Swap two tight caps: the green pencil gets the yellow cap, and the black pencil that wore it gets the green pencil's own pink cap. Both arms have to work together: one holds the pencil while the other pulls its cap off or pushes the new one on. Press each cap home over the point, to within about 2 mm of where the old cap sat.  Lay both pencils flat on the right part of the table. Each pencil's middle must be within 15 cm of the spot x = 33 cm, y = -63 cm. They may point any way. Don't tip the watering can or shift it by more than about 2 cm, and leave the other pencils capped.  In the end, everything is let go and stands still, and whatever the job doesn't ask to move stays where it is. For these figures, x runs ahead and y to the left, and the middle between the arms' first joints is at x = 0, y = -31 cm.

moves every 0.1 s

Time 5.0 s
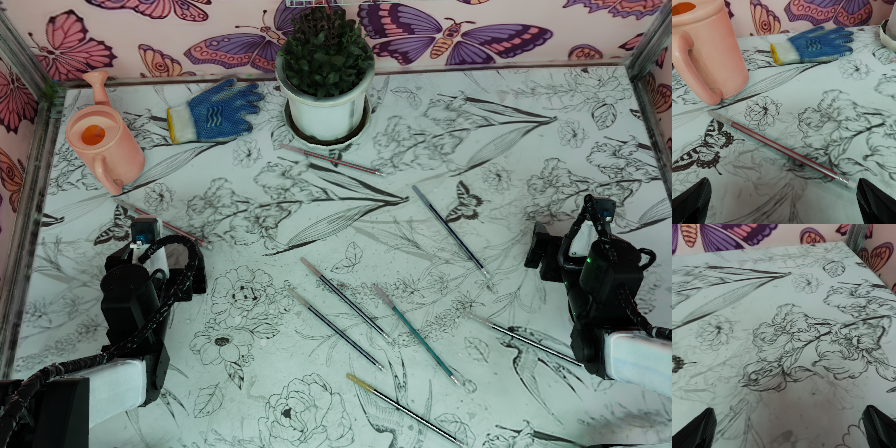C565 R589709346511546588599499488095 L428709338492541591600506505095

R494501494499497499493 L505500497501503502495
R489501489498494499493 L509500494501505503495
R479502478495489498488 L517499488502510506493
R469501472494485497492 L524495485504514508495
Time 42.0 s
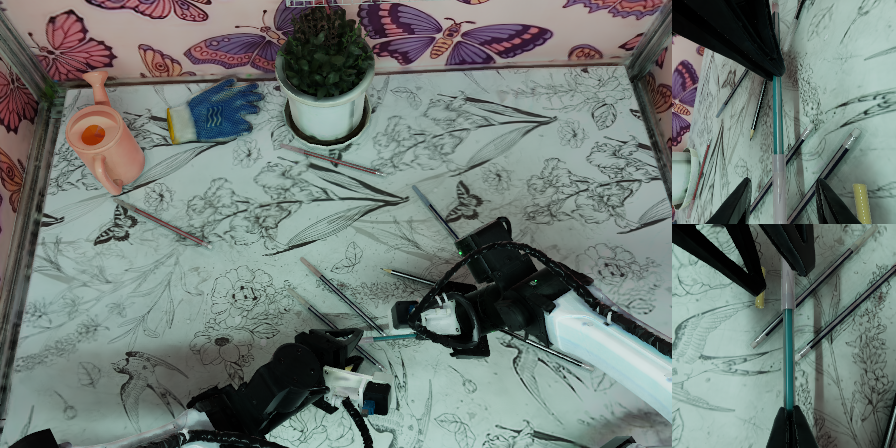C565 R526709300443582494490500600006 L505707297567552553504568427042

L499501505
L498501504
L498501503
L498501502
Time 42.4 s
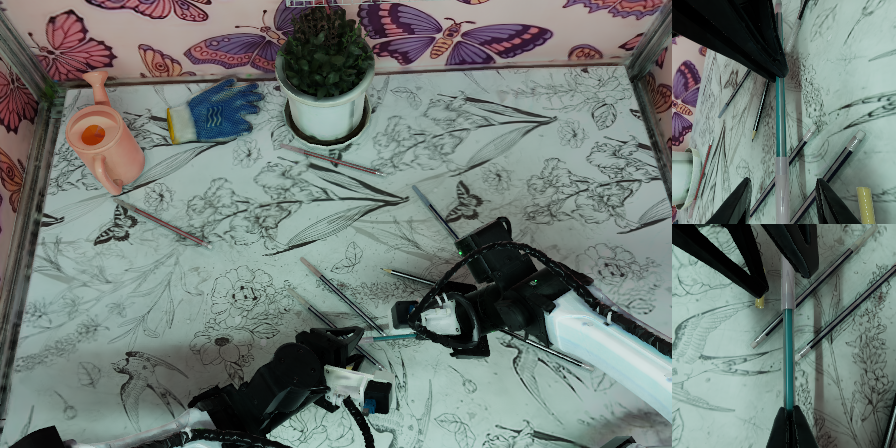C565 R526709300443582494490500600006 L505707298567551554505569428042

L499502501
L499502500
L498502500
hold
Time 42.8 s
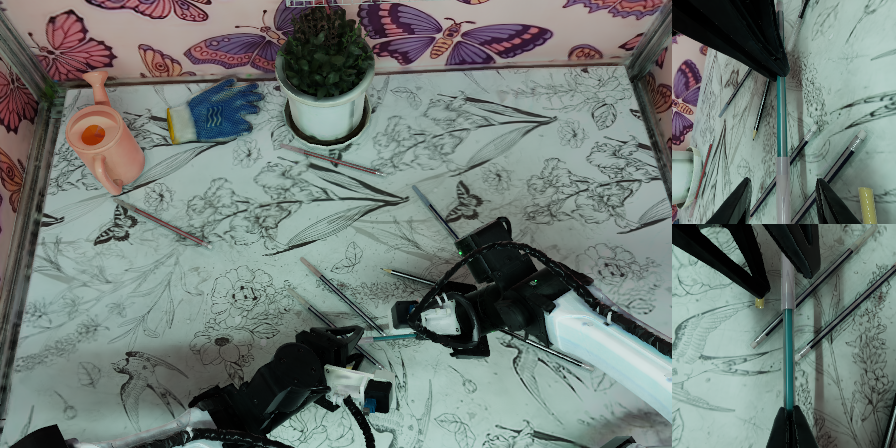C565 R526709300443582494490500600006 L505707298567551554505569428042

hold
hold
hold
hold
hold
L498501501500499501500
L497502502
L498502502
L498502501
L499502500
L499502500
hold
L499502500
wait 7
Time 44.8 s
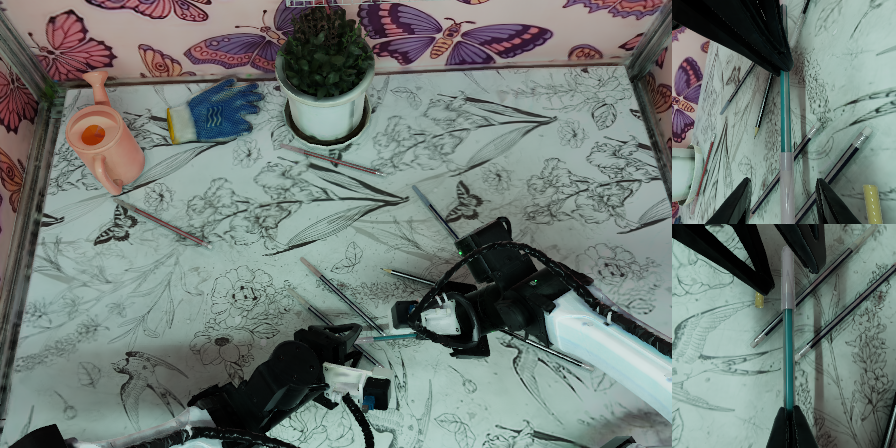C565 R526709300443582494490500600006 L504707299566551555506569428042

L500502499499500501460
L500501500499500501460
L500501500499500500479
L500500500500500500492
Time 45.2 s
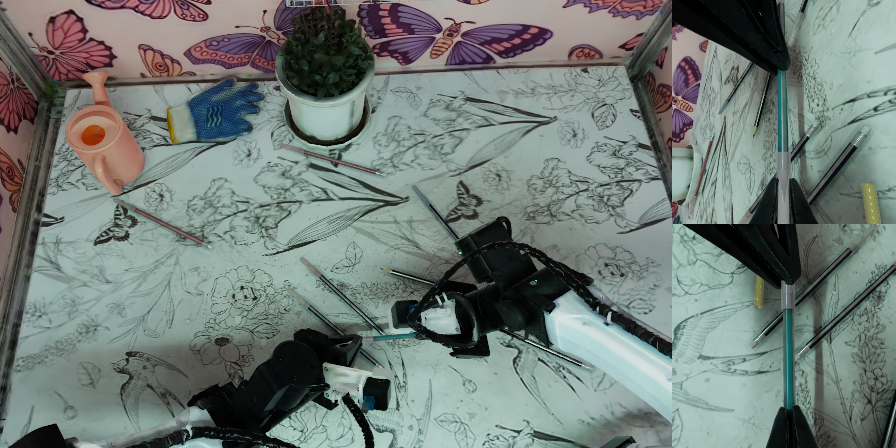C565 R526709300443582495491500600006 L504708299566552555505569428008

L500500500500500500492
L500500500500499500492
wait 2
R502501500500500499494 L499501501
R504502501500501498494 L498502501500499501492
R505503501 L497502502500498501492
R506503501500501497494 L495503502
R507503502500502497494 L495504502500497502492
R508504502500502497494 L495504503500497502492
R507504503501502497494 L495504503500497502492
R507504502501502497494 L495504502500497502492
R507504502501501497494 L495504502500498502492
R507504502500501497494 L495504502500498502492
R507504502500502497494 L495504501
R507504502500502497494 L495504501
R507503501500501497494 L495504501
R506503501 L496504501
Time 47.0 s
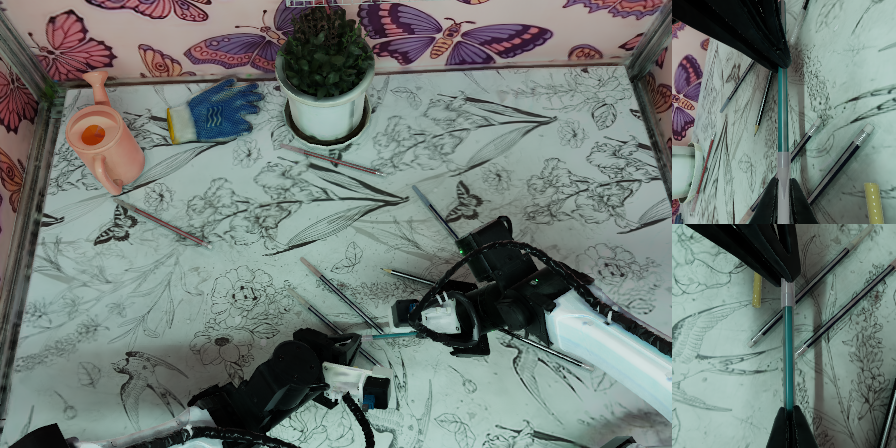C565 R526709300443582495491499600006 L504708299565552556506570428008

R505503500 L496504501
R505503500 L496504501
R504503499 L497504500
R504503499 L497504500
R503502499 L497504500
R503502499 L497503500
R502502499 L497503500
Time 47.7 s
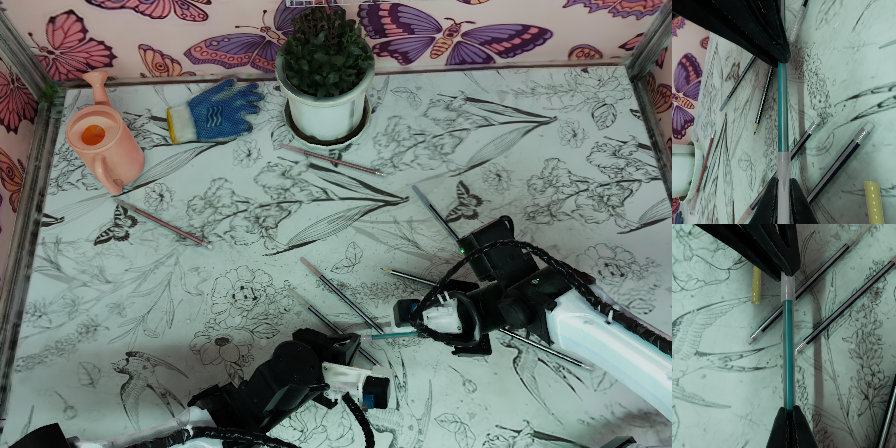C565 R527709301444583495491500600006 L503708299564552556506570428008

R502502499 L498502500
R502501500 L498502500
R502501500 L498502500
L498501500
hold
R503501500
R505501500 L499501501
R508500500 L499500500
R510500500
R516500499 L501499499
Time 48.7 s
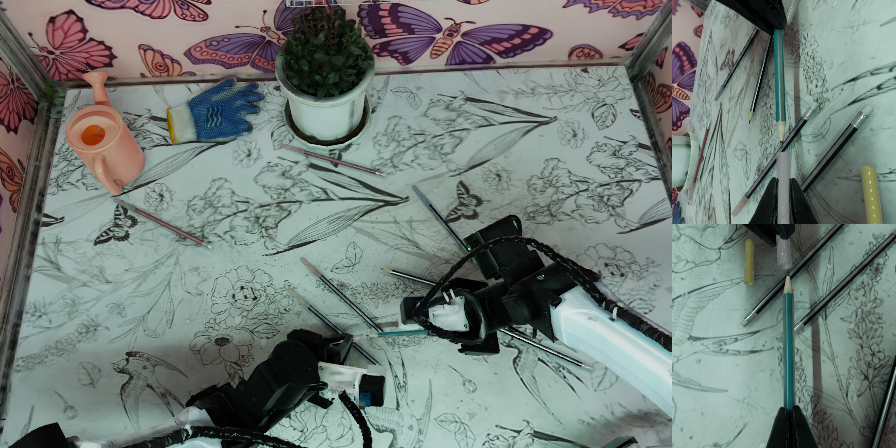C565 R533711302449586497495501600006 L500711300559557558505569427008

R512495497501498504494 L510492497500503496492
R505491495502494509495 L520481496502506491492
R503488494502492511495 L524478496502508490492
R498487495503492513495 L525477496502508489492
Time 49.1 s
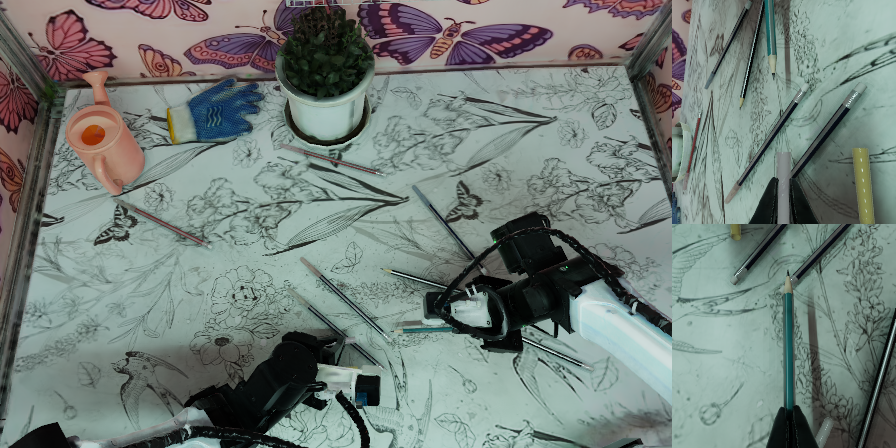C565 R542712303453588497499502600006 L498713300556559558504568427008

R493486494502491513495 L525477496502508489492
R487487494503495514494 L525476496503508489492
R484489496503499514494 L525476496503508489492
R484492499504506514494 L525476496503508489492
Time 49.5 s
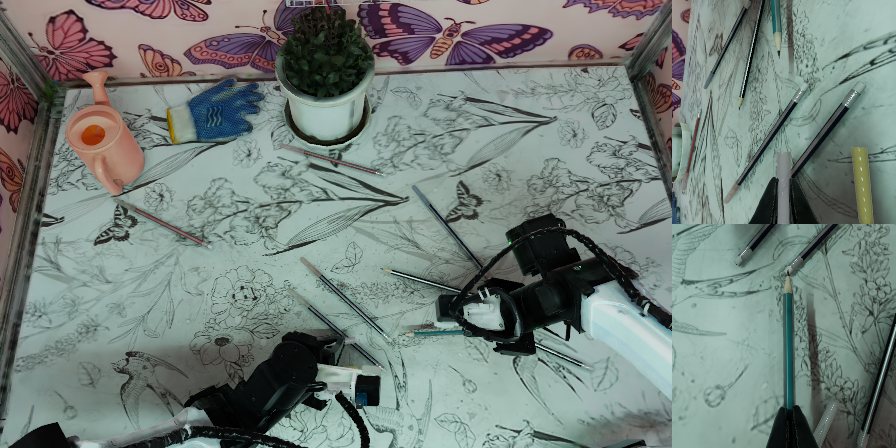C565 R545713302453588496498503600006 L498713300556559558504568427008

R484493504504512514494 L525476496503508489492
R483492506505511514494 L525476496503508489492
R483491510506512513494 L523477498503507489492
R484492511506512512494 L521478499503506490492
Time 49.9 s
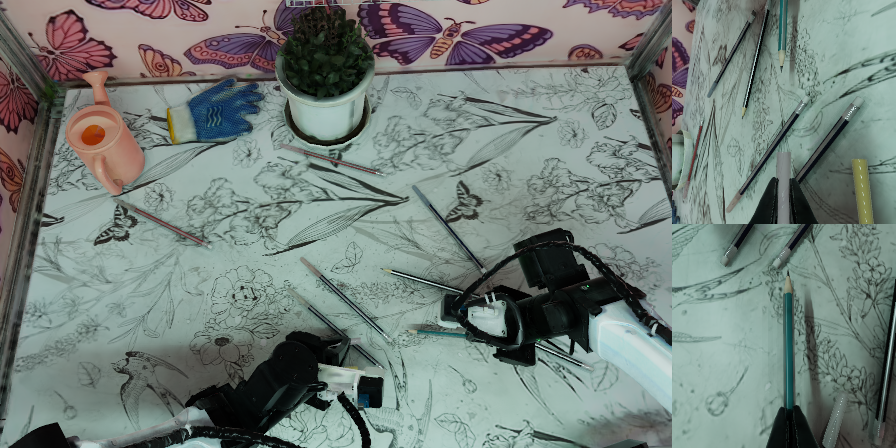C565 R546714301452588502512504599006 L500712299559558556504568427008

R486493511506514511494 L515483500502504493492
R484491510506510511494 L509490500501502496492
R484490511506508511494 L503496500
R483490511506507511494
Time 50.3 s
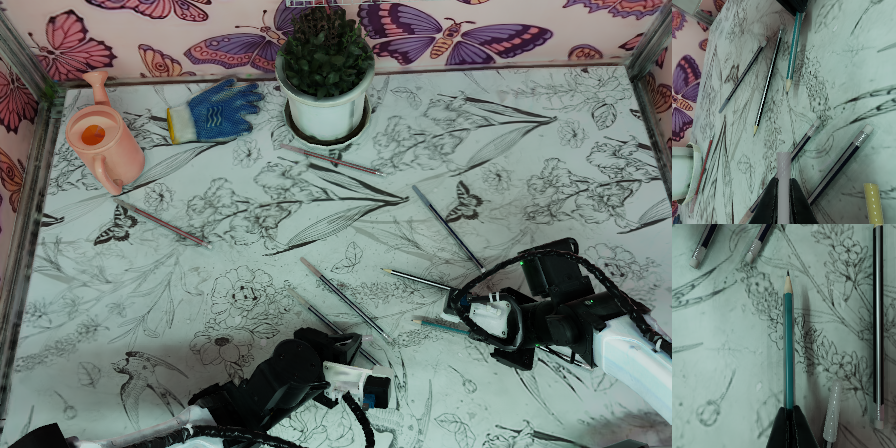C565 R548716302453588511528502596006 L504708299565552555505569428008

R482490508506504511494
R481489507506501511494
R480487507506498511494
R480487506506496511494
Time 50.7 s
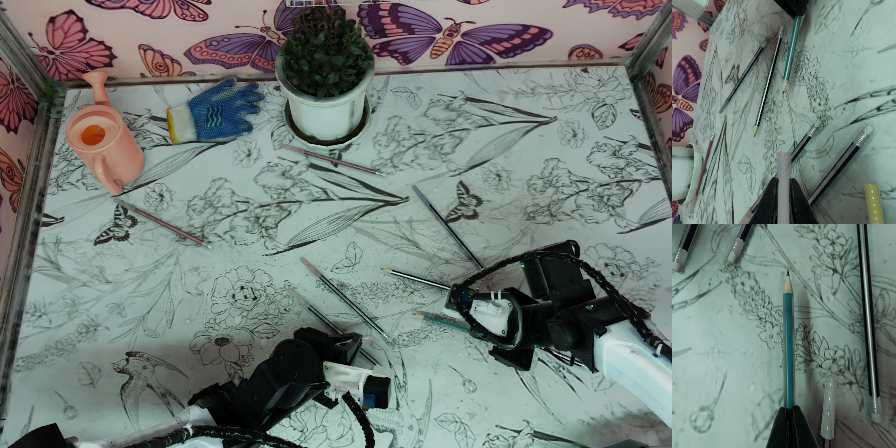C565 R548717303454588514533502594006 L504707299565552555506569428008

R480487505506496511494
R480487504506495511494 L499501500
R481488503505495511494 L499502500
R483490502503495510495 L499502500
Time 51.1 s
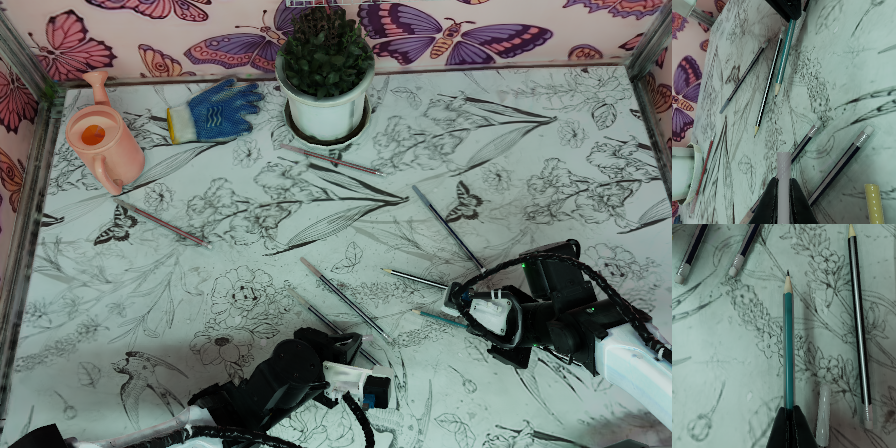C565 R546715304451585517532500595006 L504707299565552555506569428008

R486493500502496508494 L498502500
R490495499501497505494 L499502500
R495498498500498503494
R498499499
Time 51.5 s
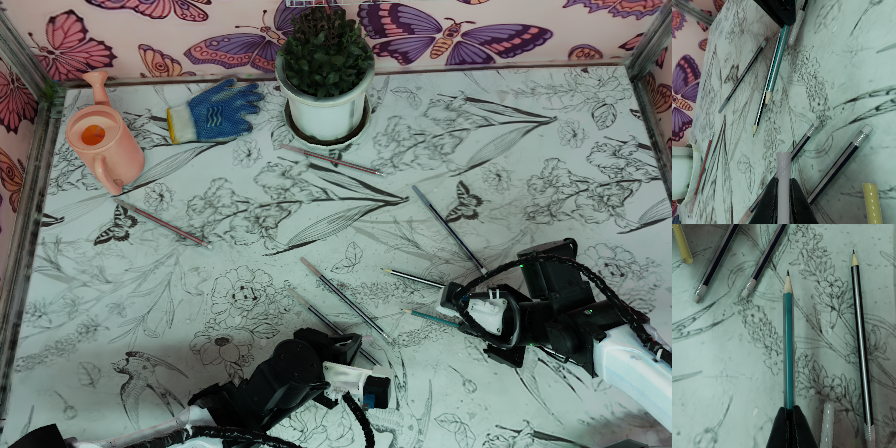C565 R543714304445582517529500596006 L504708299565552555506569428008

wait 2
R502501500
R502501500
R502501500
R502501500
hold
R502509500
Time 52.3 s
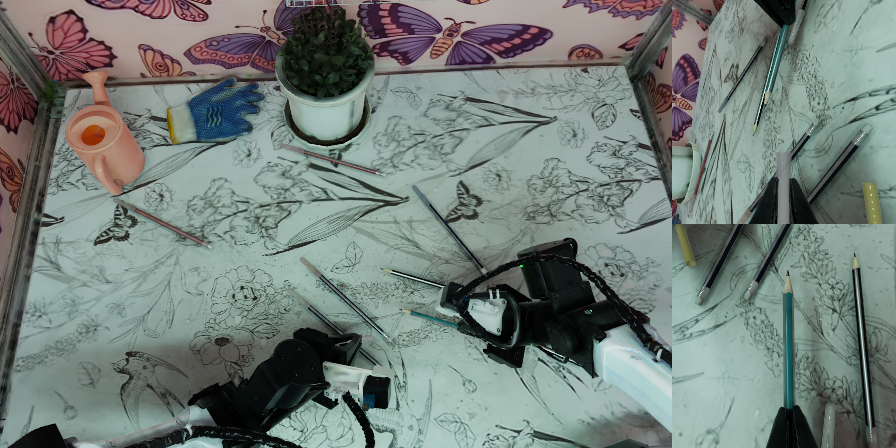C565 R543714304445582516529501596006 L504708299565553555506569428008

R502517500
R501524500
R500526502
R499519505
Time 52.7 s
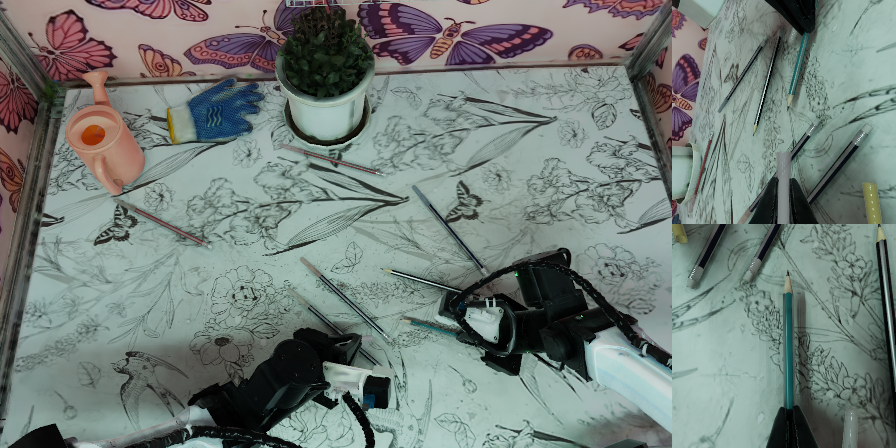C565 R543721302445583514529503596006 L504708299565553555506569428008

R499513507
R499506508503501500494
R500503506
R500502504501501499521
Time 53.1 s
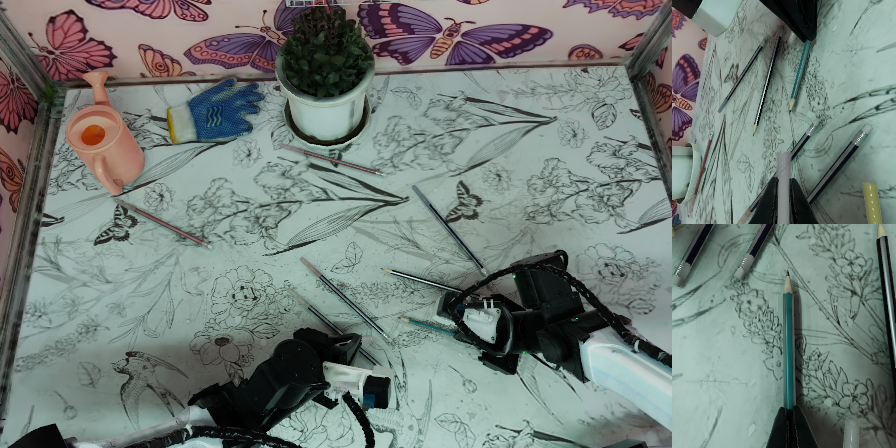C565 R543722303445582516529501596008 L504708299565553555506569428008

R501503503500501499521
R501503502500501499515
R502503502
R502503502
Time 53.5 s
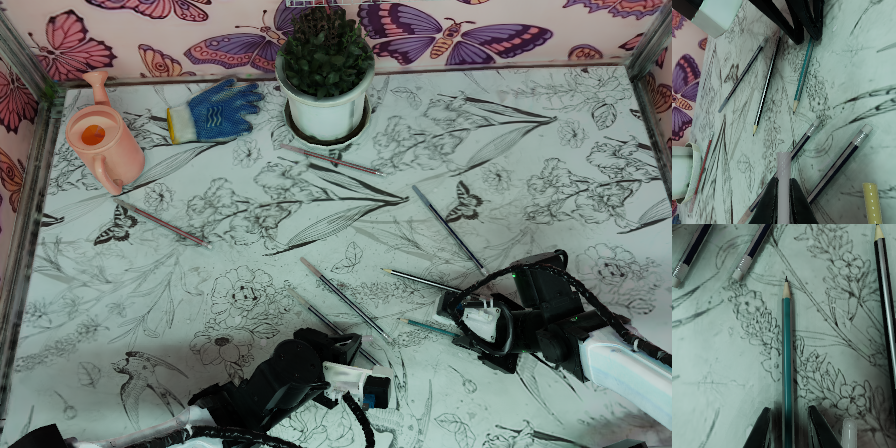C565 R543722304445582516529501596025 L504708299565553555506569428008

R502503501
R501497500
R500490500
R500480502
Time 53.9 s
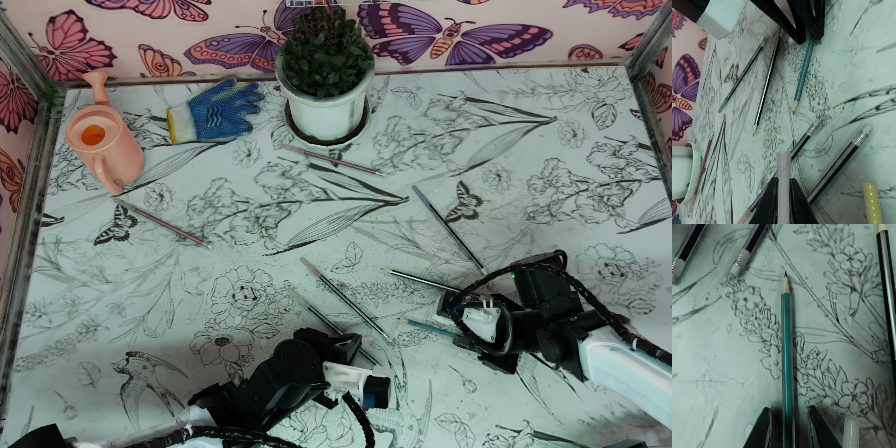C565 R543723303446583516530502595025 L504708299565553555506569428008

R499469506
R495469521501499501500
R493476529
R495488522
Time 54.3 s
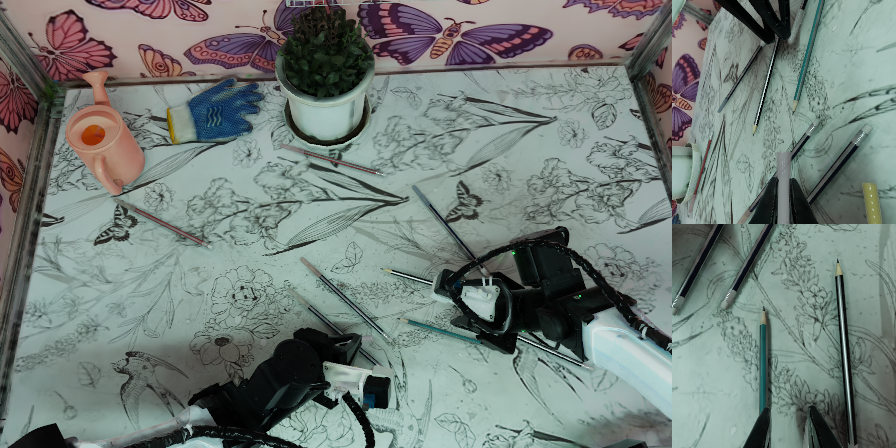C565 R541715311445582518530500595025 L504708299565553555506569428008

R495495520498497500500
R495496519499497500500
R494495523500496500500
R494494521501497501500
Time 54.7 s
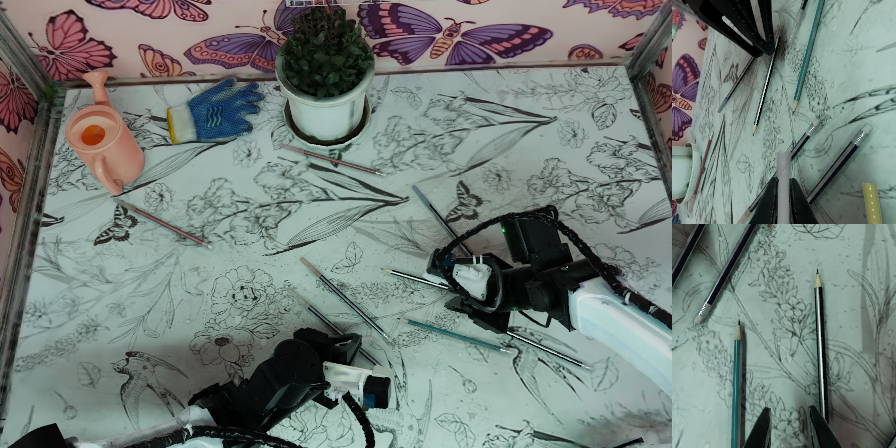C565 R540715316446583515530502595025 L504708299565553555506569428008

R495494517501497501500
R497495511501497501500
R497494510501497501500
R497494510501497501500
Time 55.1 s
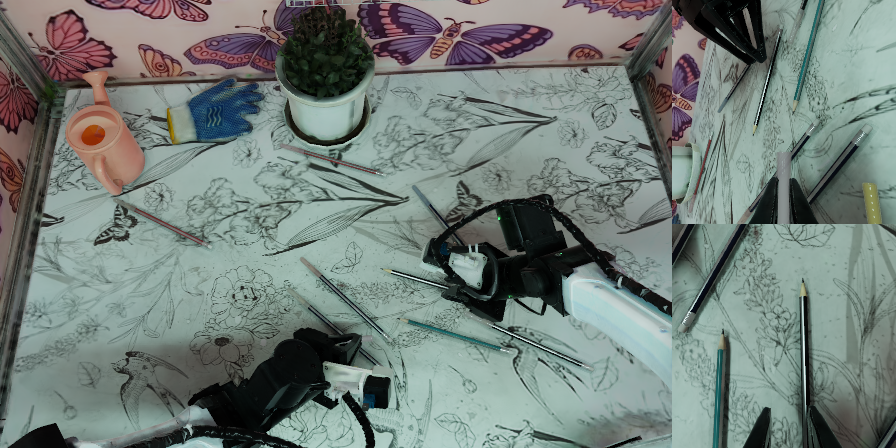C565 R539715321446583515529501596025 L504708299565553555506569428008

R496494511501497501500
R496495511501497501500
R497495510501497501500
R497495508501497502500
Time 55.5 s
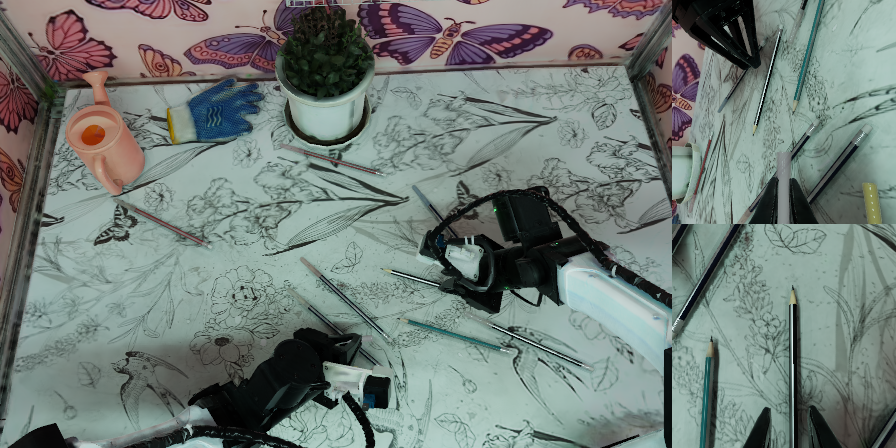C565 R538715324446583515528501596025 L504708299565553555506569428008

R498495505501497502500
R498495503500498502500
R497494503500497502500
R497494502500497502500
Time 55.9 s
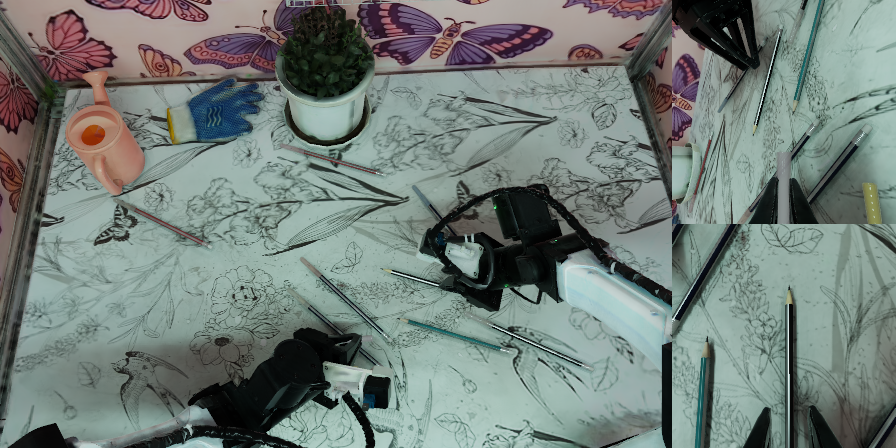C565 R538715324446583515528501596025 L504708299565553555506569428008

R497494502501497502500
R498495500
R499497500
R499497500
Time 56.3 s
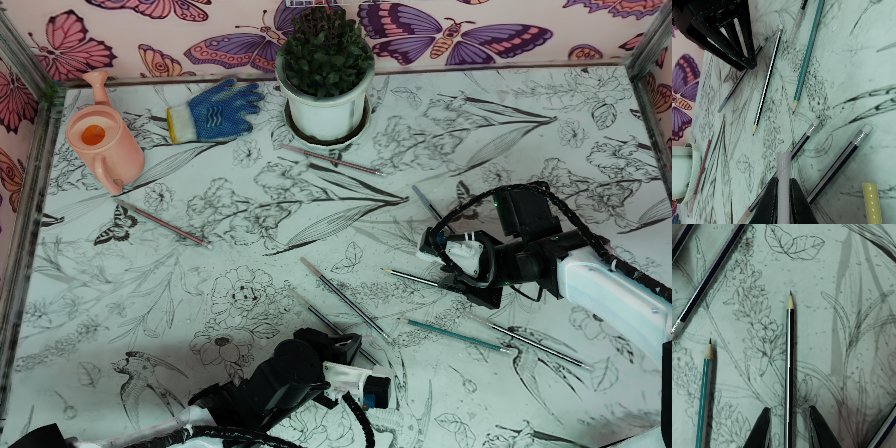C565 R538714324445582514526501597025 L504708299565553555506569428008

R499498501
hold
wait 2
R500508501500501500506
R500514502500501500506
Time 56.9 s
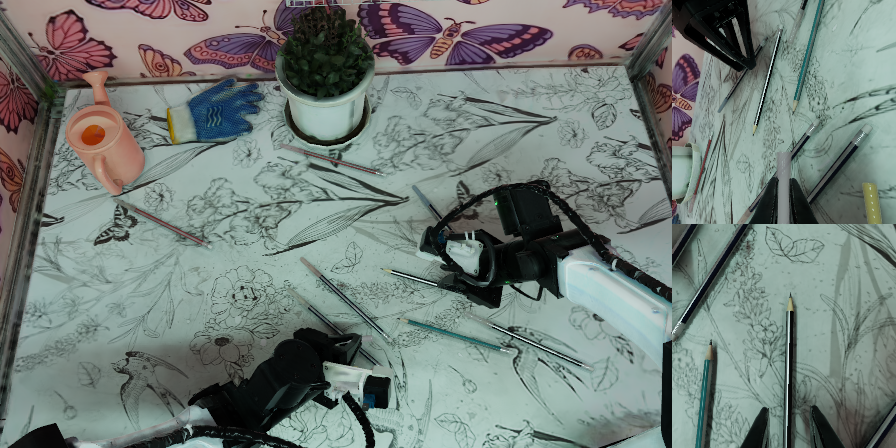C565 R537714325444582514526501597027 L504708299565553555506569428008

R500515502
R501519500
R501518499
R501518499
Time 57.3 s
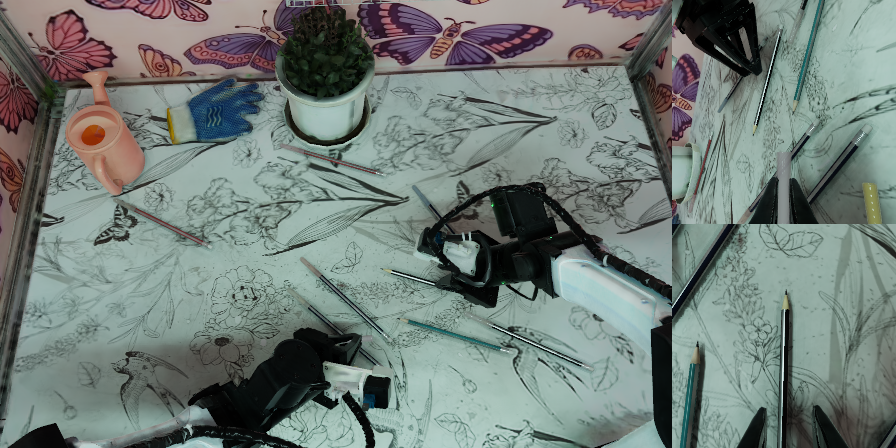C565 R537717326444582514526500597030 L504708299565553555506569428008

R501517499
R502515498
R502515498
R502515497
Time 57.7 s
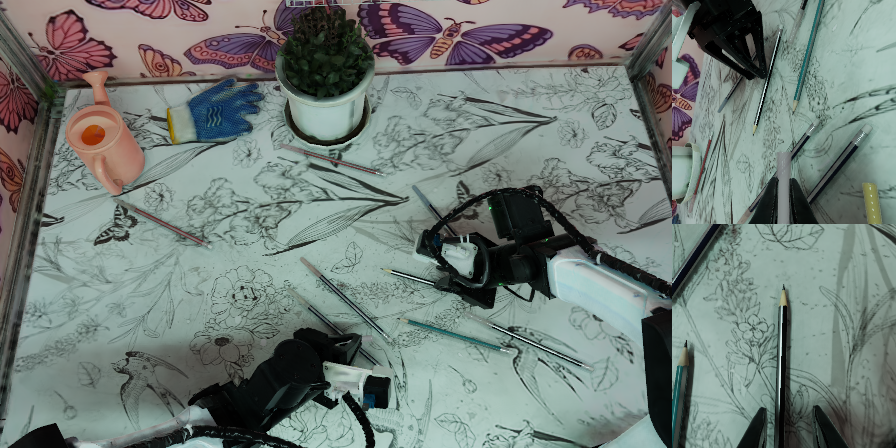C565 R537720327444582515526500597030 L504708299565553555506569428008

R502514497
R502512496
R502509496
R502508496
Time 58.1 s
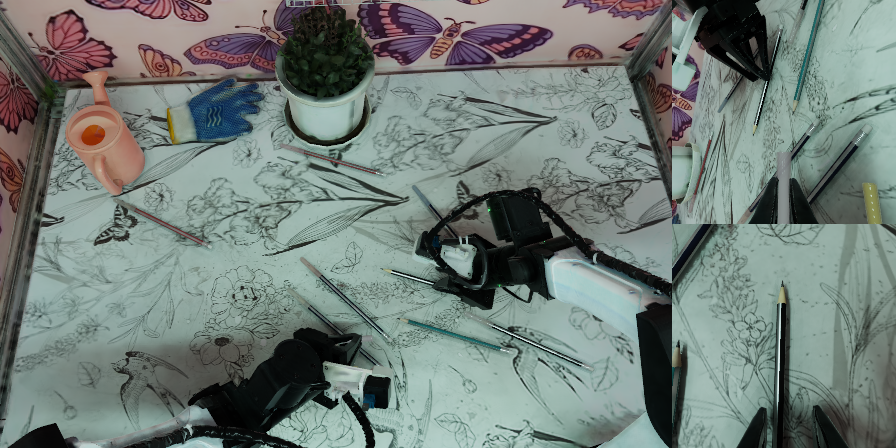C565 R537722327444582515526500597030 L504708299565553555506569428008

R502508496
R502508495
R502507496
R501504498
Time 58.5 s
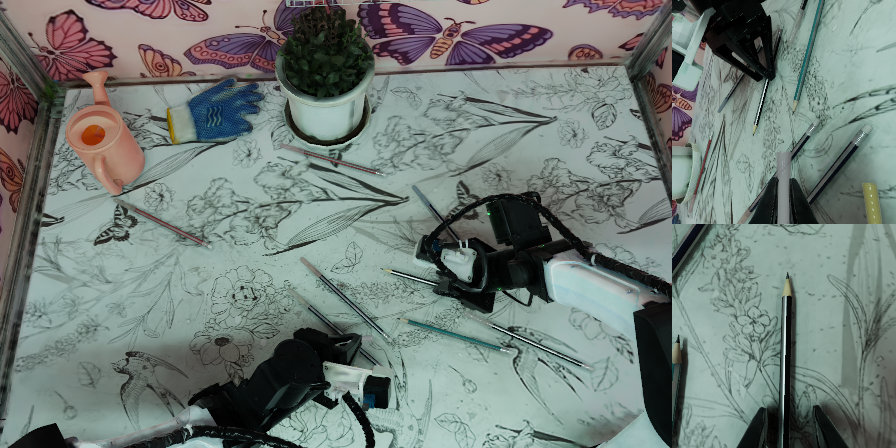C565 R537724326444582514526501597030 L504708299565553555506569428008

hold
hold
hold
hold
hold
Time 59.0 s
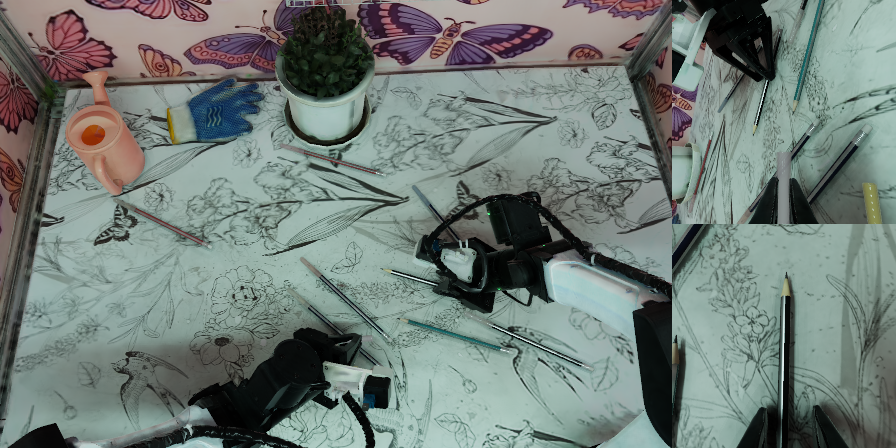C565 R537724326444582514526501597030 L504708299565553555506569428008

R501500499500500499469
R501500499500500499469
R501500499500500499488
R501500499500500499495
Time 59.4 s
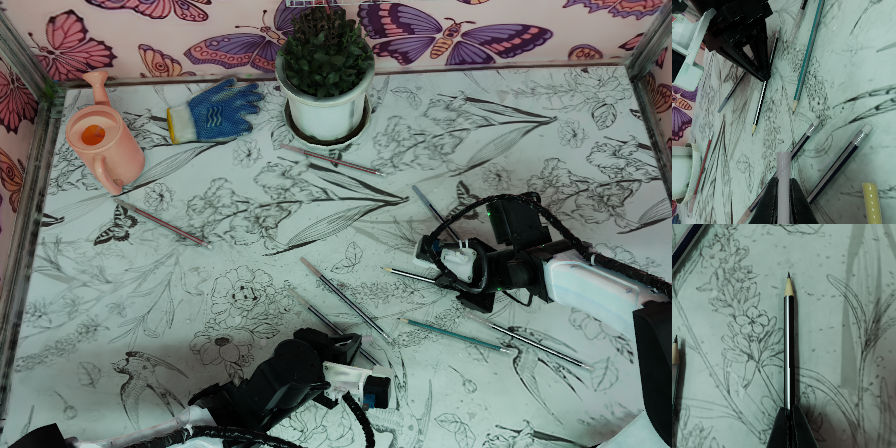C565 R537724326444582514526501597006 L504708299565553555506569428008

R501500499500500499495
R501500499500500499495
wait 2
R501496499
R501491499
R501481500
R500471501
R499466497502496501495
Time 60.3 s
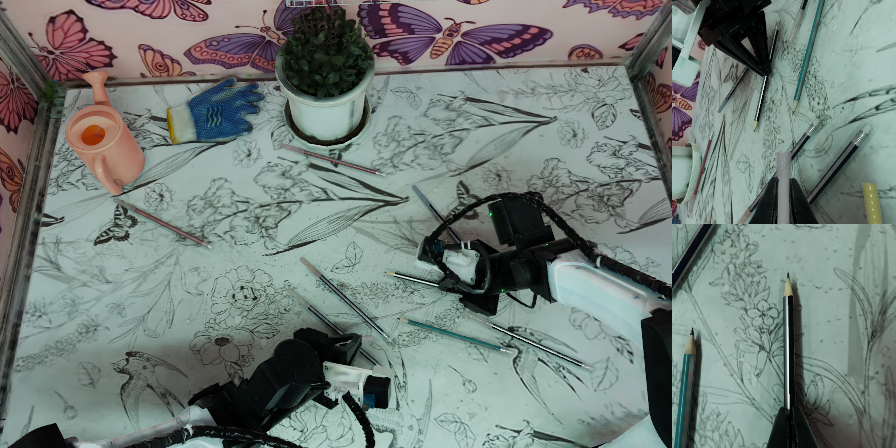C565 R538721324446583512526503596006 L504708299565553555506569428008

R498465493503492502495
R499472478502485502495
R498478466502480502495
R497483473501483503495
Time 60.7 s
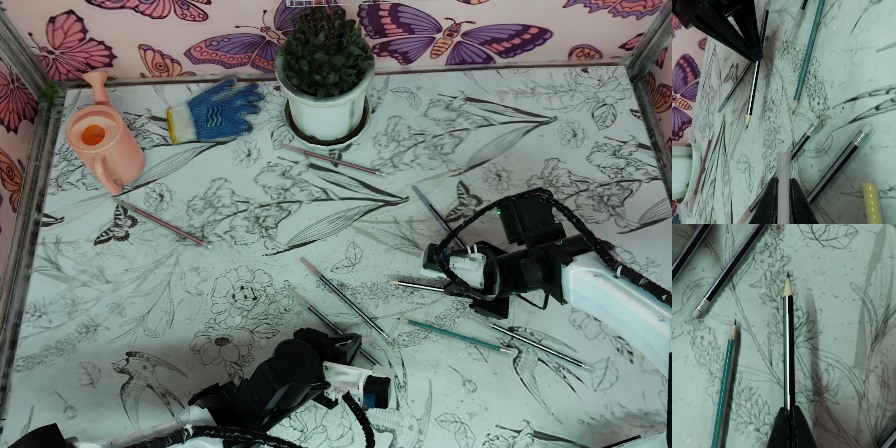C565 R539714318446584508515501599006 L504708299565553555506569428008

R497486471501482504495
R497490471500483504495
R497490470500483504495
R497489476501486504495
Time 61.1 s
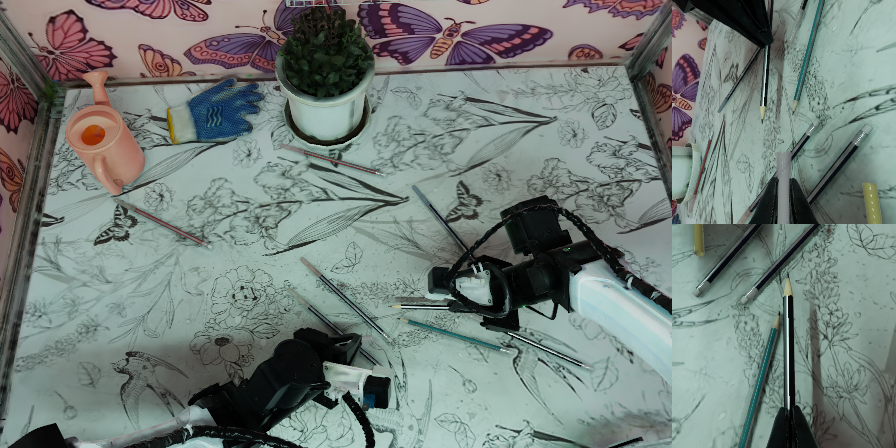C565 R540713311445584500501500600006 L504708299565553555506569428008

R494489480501488504495
R492490482500490504495
R491491484500491504495
R490491485500491504495
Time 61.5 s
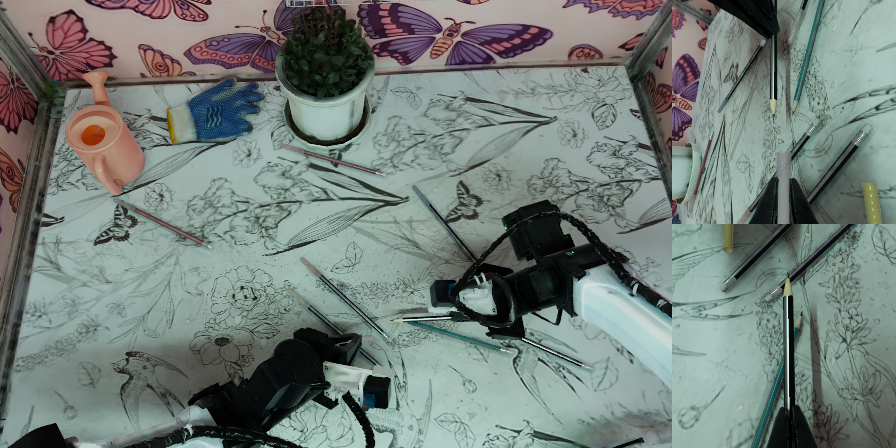C565 R540712307445584497495500600006 L504708299565553555506569428008

R490492485500492504495
R489492488500493504495
R487492491500495504495
R487492494500496505495
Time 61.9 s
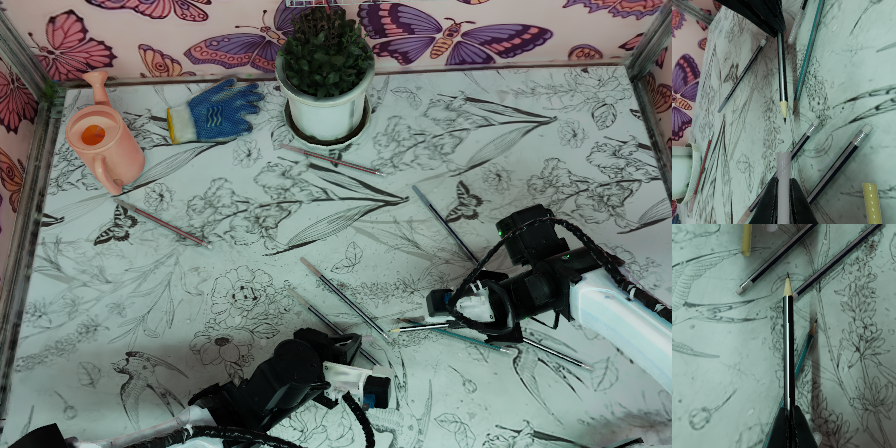C565 R539711304445584494489500599006 L504708299565553555506569428008

R490492495500497505495
R492492497500498504495
R493493497500498504495
R493493498500498504495
R493493498500498504495
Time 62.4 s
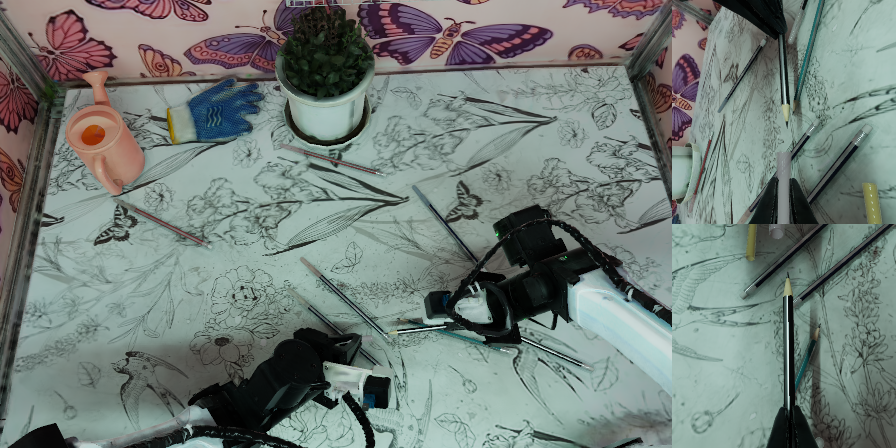C565 R538711304445583493488501599006 L504708299565553555506569428008

R494493498500498504495
R495494499501499503495
R497495500
R498497500
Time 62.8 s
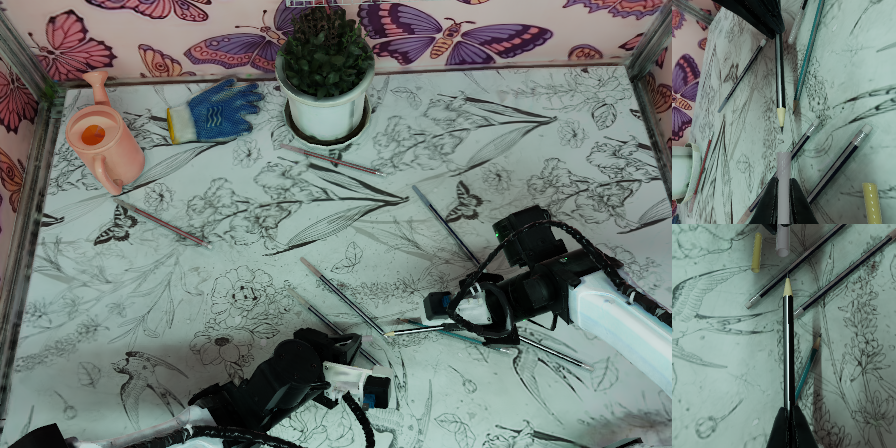C565 R537709303442581492487500599006 L504708299565553555506569428008

R500500501
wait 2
R499501500
R497500498500502500495
R495500497
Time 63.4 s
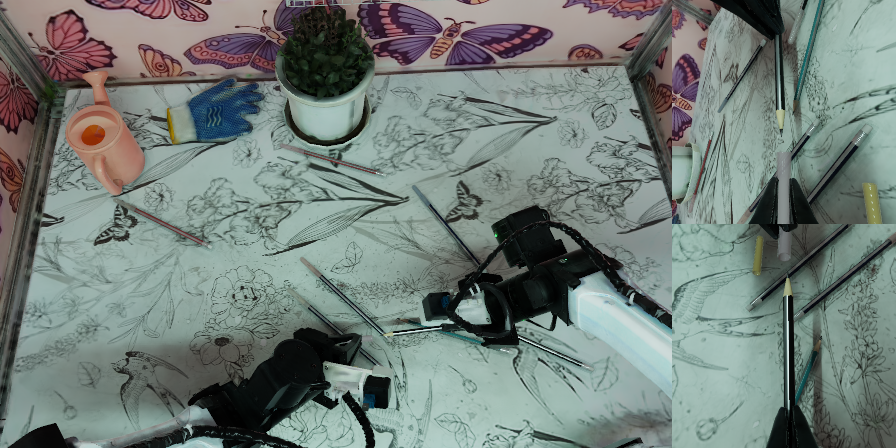C565 R536709303442581492487500599006 L504708299565553555506569428008

R494500495500504501495
R494501495500505501495
R495502496499505500495
R497501499500504500495
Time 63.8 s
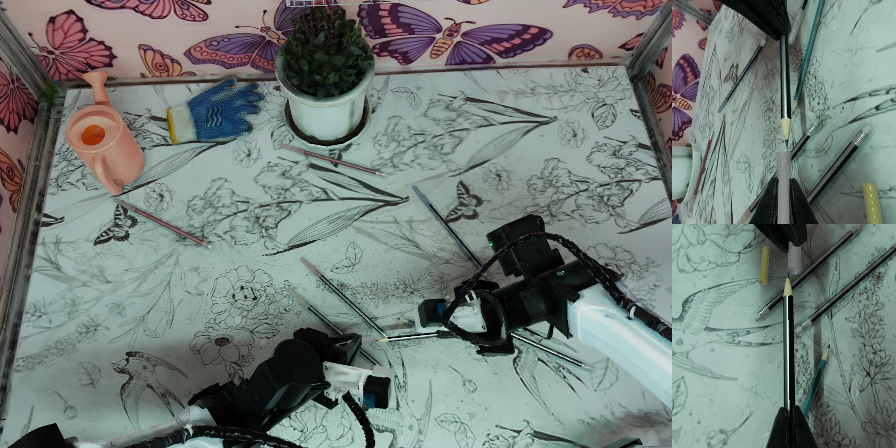C565 R534709300441580493489500599006 L504708299565553555506569428008

R499502501500503500495
R501503501
R501503501
R501503501
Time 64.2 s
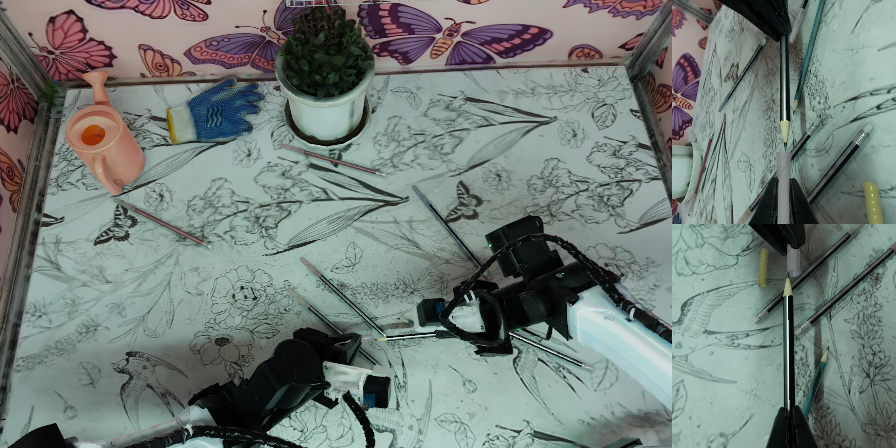C565 R534709300441580493489500599006 L504708299565553555506569428008

R501502501
R501502501
R501501502
hold
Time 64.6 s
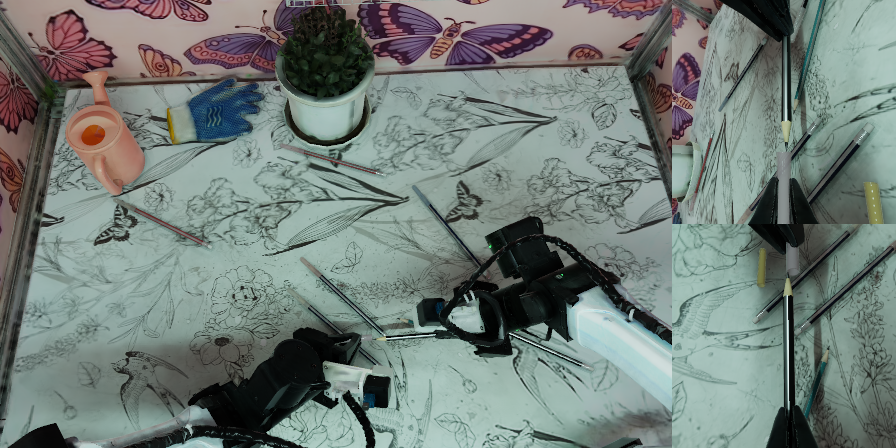C565 R533709300440580494491501600006 L504708299564553555506569428008

hold
hold
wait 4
R500500501
R499500503
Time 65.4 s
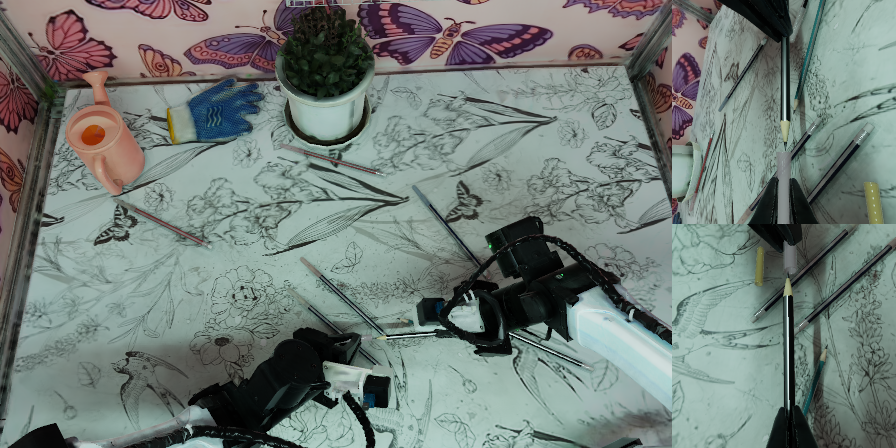C565 R534709301441580494491500600006 L504708299564553555506569428008

R497500503
R496500503
R494500502
R492500502
R491500502
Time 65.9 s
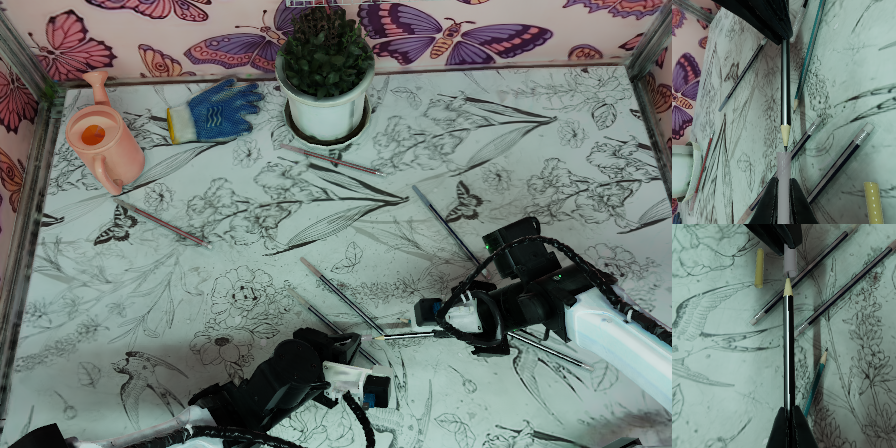C565 R533709300441580495491500600006 L504708299564553555506569428008

R490500502
R492500502
R494500503
R496500503
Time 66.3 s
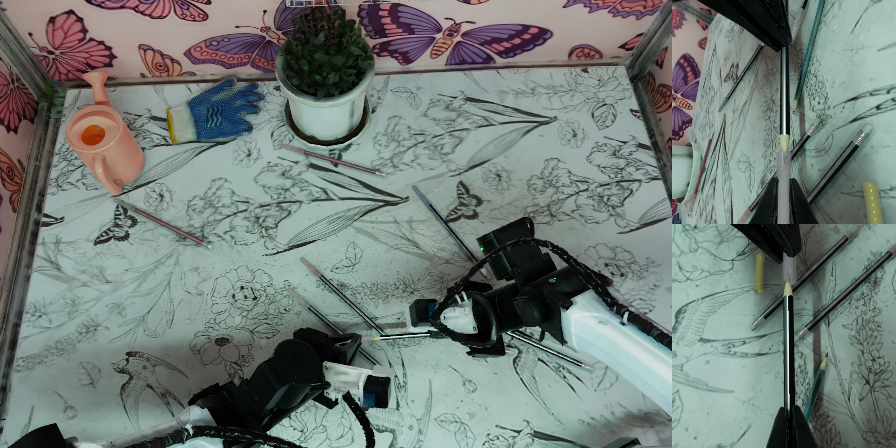C565 R531709300441581495491500600006 L504708299565553555506569428008

R497500503
R496500503
R496500503
R497500502
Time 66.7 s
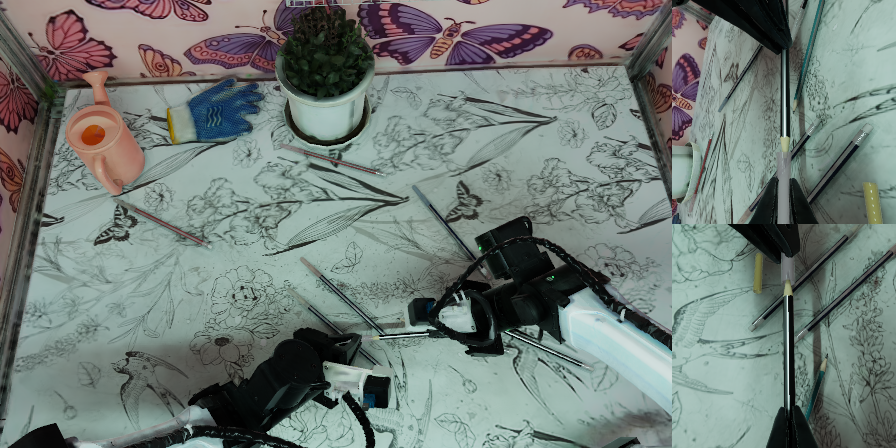C565 R531709301441581494491500600006 L504708299565553555506569428008

R498499502
hold
hold
hold
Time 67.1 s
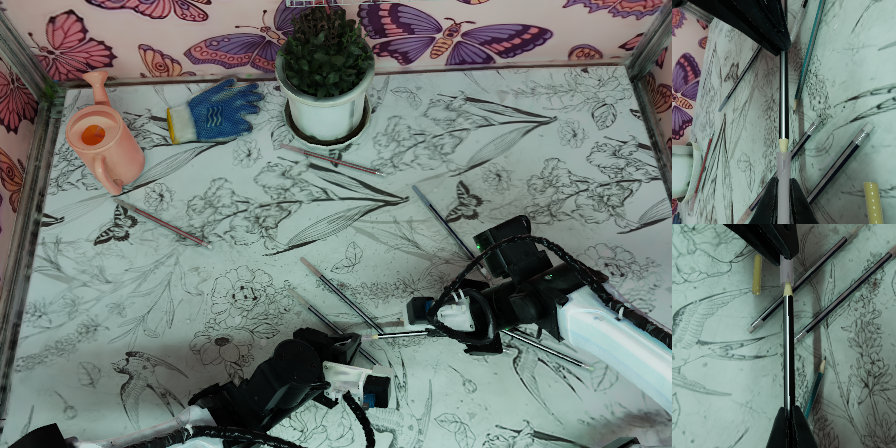C565 R531709301441581494491500600006 L504708299564553555506569428008

hold
R498499500
R495499499
R493499499
R492499499 L500499499
R492499500 L501499499500501499492
